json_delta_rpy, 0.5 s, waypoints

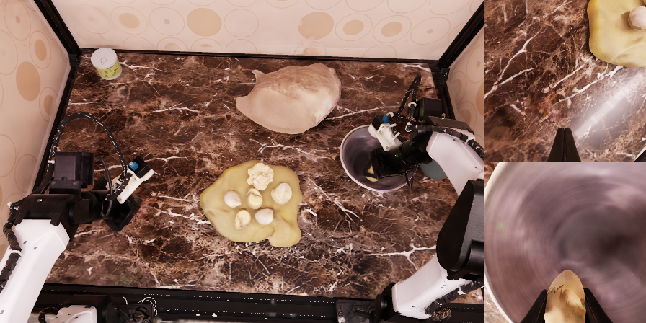R 339 -328 65, 13 24 -96, 19 -96 -21, 35. L 246 239 121, 35 -36 -86, -71 -70 1, 2. Camera -2 8 866, 42 -1 -91, -1 -100 0

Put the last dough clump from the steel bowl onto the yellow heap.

{"right": {"position": {"x": -21.0, "y": -2.4, "z": 45.3}, "rotation": {"roll": 0.0, "pitch": -0.7, "yaw": 0.6}, "grip": 0.35}, "left": {"position": {"x": -0.1, "y": -0.2, "z": 0.0}, "rotation": {"roll": -0.1, "pitch": 0.0, "yaw": 0.0}, "grip": 0.01}}
